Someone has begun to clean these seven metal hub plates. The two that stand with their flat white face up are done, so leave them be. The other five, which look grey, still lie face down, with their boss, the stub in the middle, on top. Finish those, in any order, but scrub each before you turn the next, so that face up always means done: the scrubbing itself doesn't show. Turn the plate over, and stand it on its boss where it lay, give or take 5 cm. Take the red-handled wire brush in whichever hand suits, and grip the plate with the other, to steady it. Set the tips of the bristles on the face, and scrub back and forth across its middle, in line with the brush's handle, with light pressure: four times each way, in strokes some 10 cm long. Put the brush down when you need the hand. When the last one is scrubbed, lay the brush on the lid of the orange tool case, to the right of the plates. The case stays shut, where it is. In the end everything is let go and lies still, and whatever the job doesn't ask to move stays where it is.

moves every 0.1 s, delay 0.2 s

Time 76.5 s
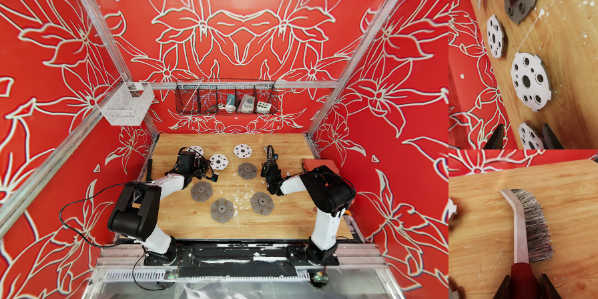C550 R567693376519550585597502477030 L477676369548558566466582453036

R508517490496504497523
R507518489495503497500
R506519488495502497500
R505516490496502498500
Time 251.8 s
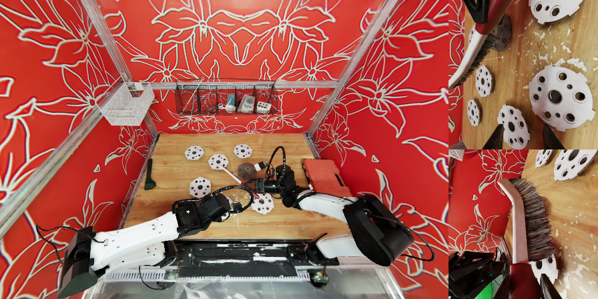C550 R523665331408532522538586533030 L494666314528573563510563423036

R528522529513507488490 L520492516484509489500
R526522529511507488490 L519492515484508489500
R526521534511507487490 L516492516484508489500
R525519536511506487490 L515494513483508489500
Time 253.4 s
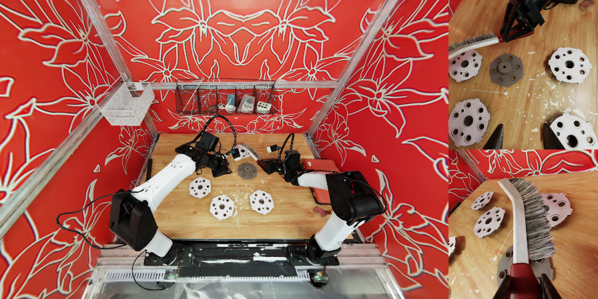C550 R549676372433544559574539555030 L506651344561576523523510403036

R521523531502505489490 L508497511485504490500
R522526529502505488490 L507499507484504490500
R522528530501505488490 L509497506482504489500
R523530537502506486490 L510493512481504487500
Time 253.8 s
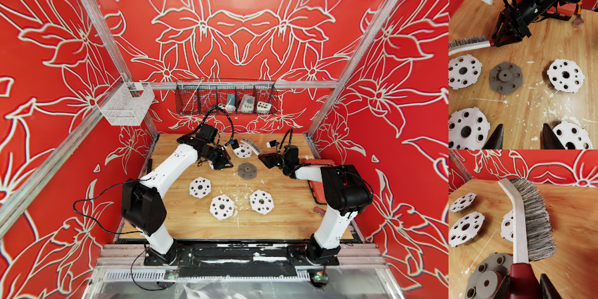C550 R553678384439546565579526556030 L508647351567572515523499403036

R521527529500506489490 L507496509483503490500
R522528528500506489490 L507498507482503490500
R521528527500505489490 L507497506482504489500
R521530529501505489490 L508495509482503488500
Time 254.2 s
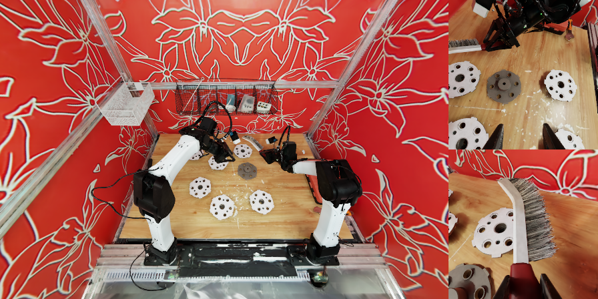C550 R557681394446548569583514554030 L510644357573568507522487403036

R520529522499505491490 L505499505483503490500
R517531514498505493490 L504502501484503492500
R514532510497504495490 L504502499486503493500
R513532509497504496490 L503502499488502493500
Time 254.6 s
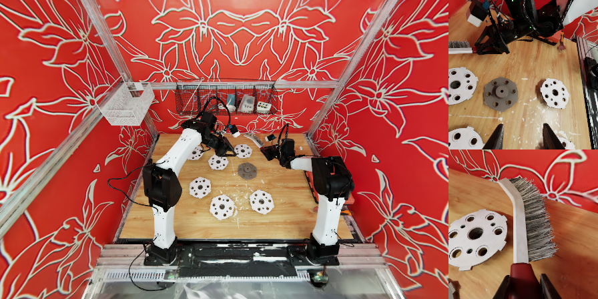C550 R561684403452549573585504553030 L512641362578562501520476405036

R511528506497503497490 L501504498489502494500
R511525504498503498490 L500505497491502495500
R510522503498503499490 L501506498492502496500
R509523503499503499490 L501507497493502496500
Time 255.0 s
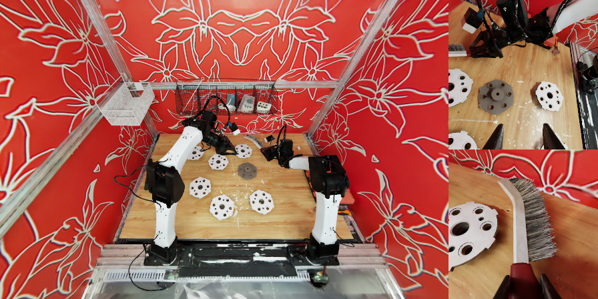C550 R562689405455551573585501552030 L513640362580560497518471406036

R508524503499503500490 L501507498493502496500
R508521503499503500490 L501508498493502496500
R508520502499503500490 L500507499494501497500
R508519502499503500490 L500504499497501498500
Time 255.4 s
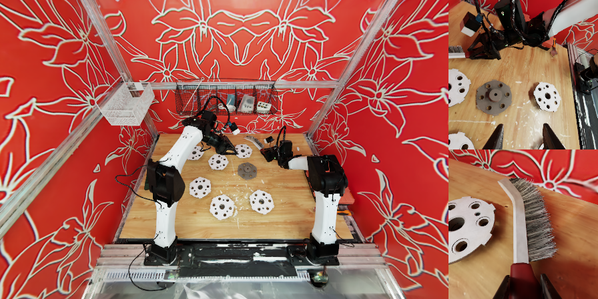C550 R562691405455552573585500552030 L513640362581559495517468407036

R508518502499503500490
R508519501499503500490 L501498498
R508518501499503500527
R508517501499503500527
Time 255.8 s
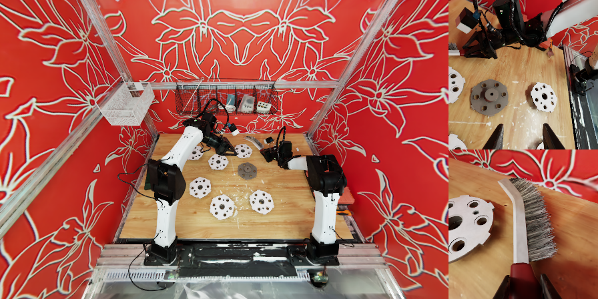C550 R563692405455552573585500552030 L513641362582557492516463408036

R508518500498503500524
R508521498496503500500
R508522497495503500500
R506518496495502500500
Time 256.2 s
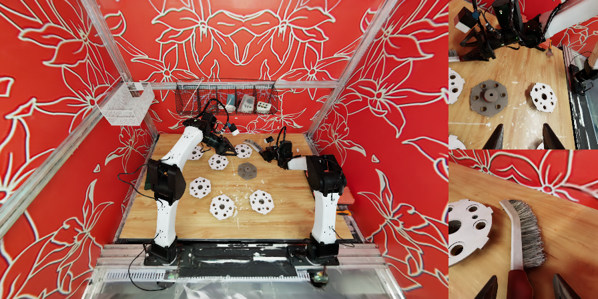C550 R563692407456550575586499552056 L513641362582556491516463408036

R503510497497501500500
R500504497
R499503497
R499503497
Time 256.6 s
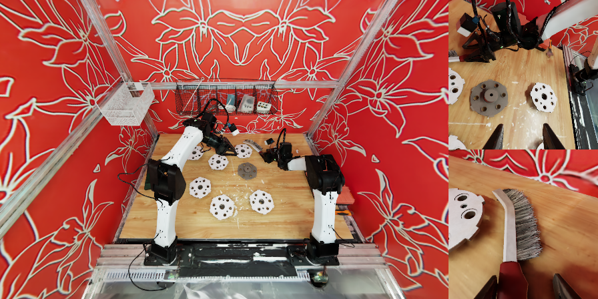C550 R565696406457552574586499550056 L513641362582556491515463408036

R499502497
R499502497
R499503497
R499502498
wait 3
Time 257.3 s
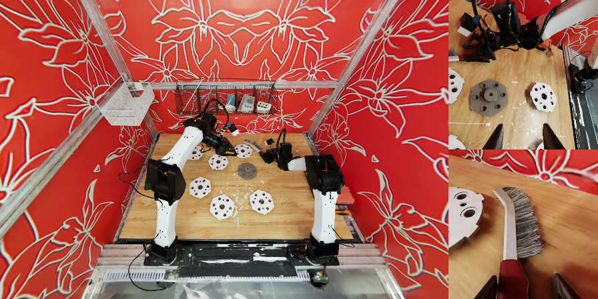C550 R565696406457552574587500550056 L513642362582556491516463408036

R501497498
R502492497
R503481493
R505467491
R502455486500499499510
R498448484500498498510
R487459476496496496506
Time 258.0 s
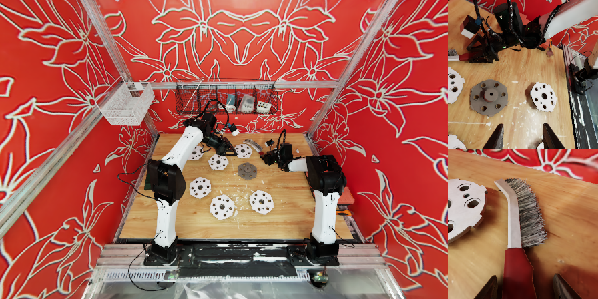C550 R565696402458556571587502550058 L513642362582556491516463408036

R478476468491494494500
R475490466489493493500
R470498462487492491500
R472498460487492490500
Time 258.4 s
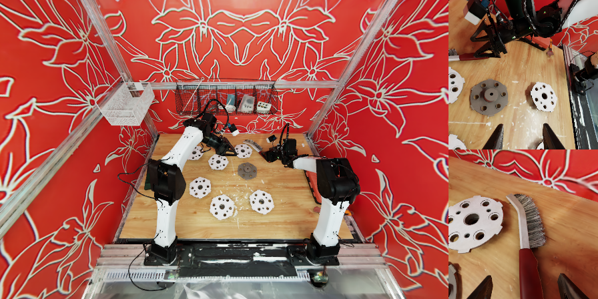C550 R563684397458559569586502551066 L513642362582557491516463408036

R474495461488492489500
R473492461488491489500
R473492461489491488500
R474490465490491489500
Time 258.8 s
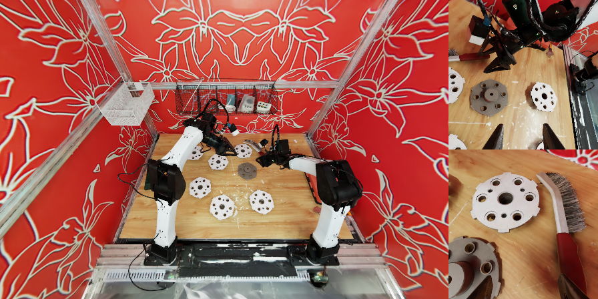C550 R553686385458572555581503558066 L513641362582557492516463408036

R483485478495494492500
R487482484497495493500
R489481487498495493500
R487481487498495494500
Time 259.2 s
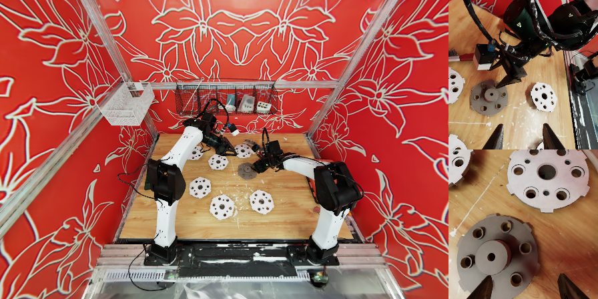C550 R546688374461582542577504564066 L513641362582557492516464408036

R485480487499494495500
R488481489500495496500
R491481492500496496500
R493480497502496497500
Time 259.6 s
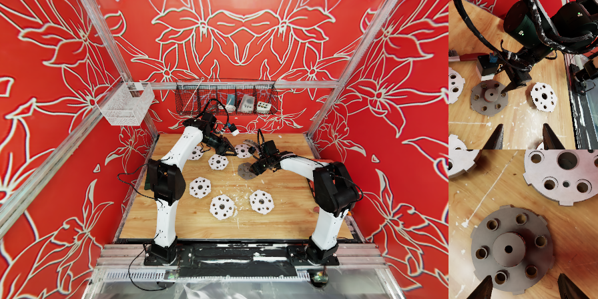C550 R543687369465587536575503566066 L513641362582557492516464408036

R492480498503496498500
R492481497502496498500
R491482496502496498500
R490481496502496498500
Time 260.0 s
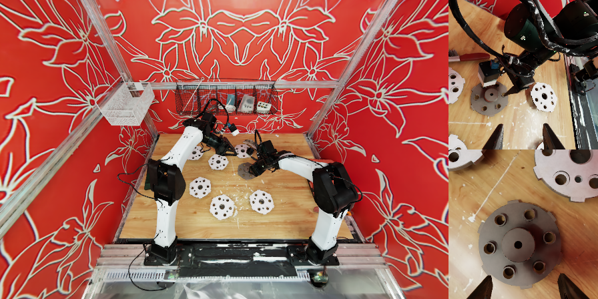C550 R541687367467589532574502568066 L513641362582557492516464408036

R491481498503496499500
R494482500503497500500
R495482502504498500500
R496481503504498500500
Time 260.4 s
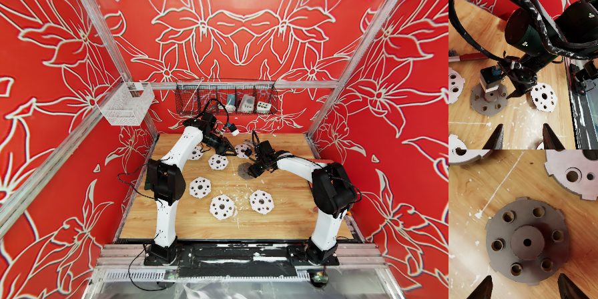C550 R540687365469590530572502569066 L513641362582557492516464408036

R495481503504498501500
R495481503504498501500
R495482504504498501500
R496487503503498501500
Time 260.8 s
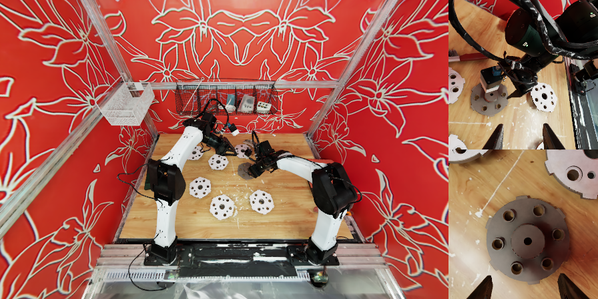C550 R540686365469590530572502569066 L513641362582557492516464408036

R498495501
hold
R501503498
R501503498
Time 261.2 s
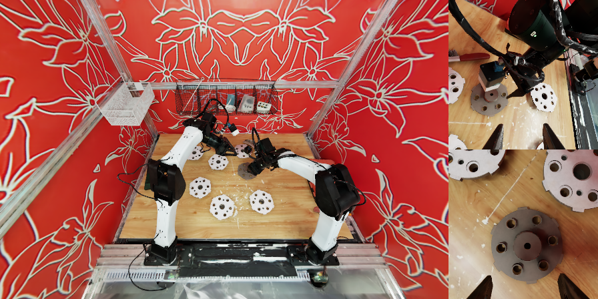C550 R539682366468589533571500570066 L513641362582557492516464408036

R500503499
R500503499
R500502499
R500503499
R500502499
R500503499
R500502499
R500502499
R500502499
R500502499
R500502499
R500502499
R500502499
R500502499
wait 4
R499504503
R497508506
R494515511
R492520515
R491518517
R490511519503500501500
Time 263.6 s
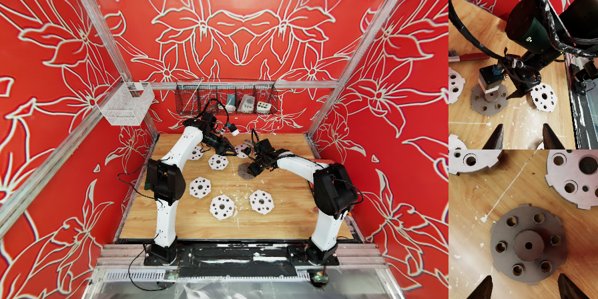C550 R539685366468590531571501571066 L513641362582557492516464408036

R489504519504500502500
R489502518505500502500
R490503515504500501500
R491504513503500501500
